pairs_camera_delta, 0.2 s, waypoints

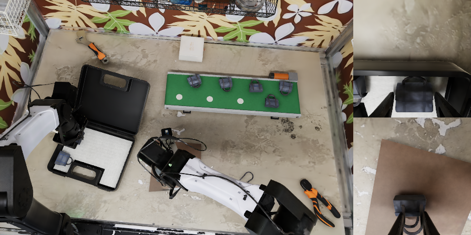R -15 153 838, -5 11 99, 99 -16 6, 26. L -335 64 883, -10 35 93, 28 -89 36, 54. Camera 875, 1 -37 -93

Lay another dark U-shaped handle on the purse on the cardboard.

R: position x=-4 y=+0 z=+2 rotation rx=+0.5 ry=-0.4 rz=-0.4 grip=-10 | L: position x=+0 y=+1 z=+1 rotation rx=+0.0 ry=-0.1 rz=+0.1 grip=-1
